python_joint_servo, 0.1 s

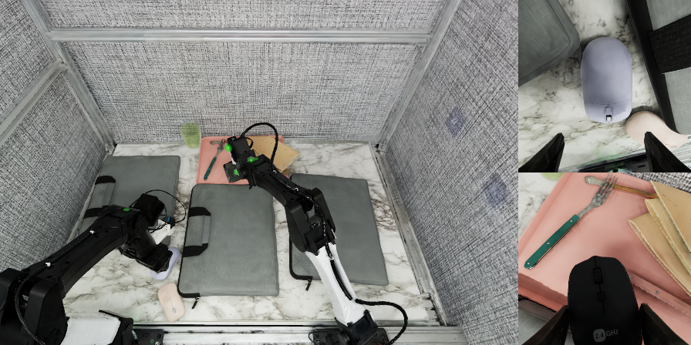R joints 32 143 125 -30 6 5, 553 22 77, 61 26 -75, 41 -91 2, 63. L joints -14 78 51 -63 -1 10, 200 253 74, -2 1 -100, -42 -91 0, 75. Camera -116 -54 887, 63 0 -78, 0 -100 0
right.servo_j([0.554, 2.502, 2.180, -0.532, 0.096, 0.089])
right.gripper.move(0.063)
left.servo_j([-0.252, 1.368, 0.882, -1.103, -0.009, 0.179])
left.gripper.move(0.075)

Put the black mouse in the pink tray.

right.servo_j([0.558, 2.564, 2.290, -0.517, 0.082, 0.086])
right.gripper.move(0.049)
left.servo_j([-0.250, 1.367, 0.892, -1.106, 0.001, 0.188])
left.gripper.move(0.076)
